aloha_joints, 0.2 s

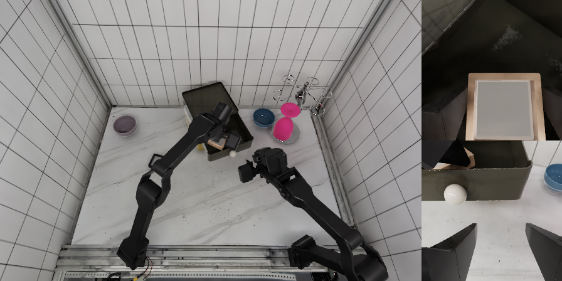R joints 28 68 47 -15 4 5, 325 -142 188, 74 31 -59, 38 -93 -2, 49. L joints -38 125 125 -59 -6 -7, 435 -11 189, 46 -23 -86, -48 -88 -2, 67. Camera -102 30 992, 54 0 -84, 0 -100 0
[-0.655, 2.177, 2.174, -1.038, -0.100, -0.127, 0.78, 0.494, 1.183, 0.814, -0.270, 0.071, 0.080, 0.58]

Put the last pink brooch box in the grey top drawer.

[-0.655, 2.169, 2.108, -0.979, -0.098, -0.128, 0.94, 0.494, 1.183, 0.814, -0.270, 0.071, 0.080, 0.58]
